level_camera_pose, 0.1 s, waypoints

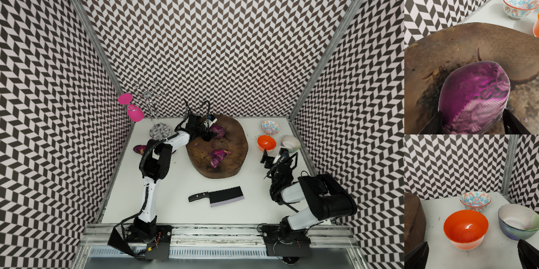R 364 744 465, 21 10 97, 98 2 -21, 94. L 44 770 637, 67 56 49, 59 0 -81, 62. Camera 882, -2 78 62, 100 2 0
R591686366521510597598502479094 L511692409567556549559500419062

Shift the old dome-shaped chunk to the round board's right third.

L523694413563557552564498423062
